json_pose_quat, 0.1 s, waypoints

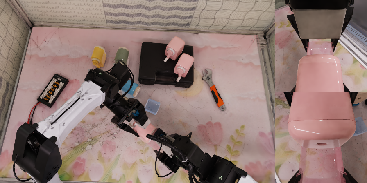R 172 -57 147, 38 53 -76, 81 -58 1, 54. L 225 16 180, -47 -67 -58, -81 58 -1, 54. Camera 77 22 911, 35 1 -94, 5 -100 0
{"right": {"position": [0.172, -0.057, 0.147], "rotation": [0.156, -0.833, -0.431, -0.309], "gripper": 0.054}, "left": {"position": [0.225, 0.016, 0.180], "rotation": [0.407, 0.404, -0.790, 0.216], "gripper": 0.054}}

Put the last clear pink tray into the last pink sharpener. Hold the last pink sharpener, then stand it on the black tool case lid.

{"right": {"position": [0.179, -0.048, 0.147], "rotation": [0.165, -0.830, -0.426, -0.320], "gripper": 0.013}, "left": {"position": [0.225, 0.015, 0.180], "rotation": [0.410, 0.405, -0.788, 0.215], "gripper": 0.013}}
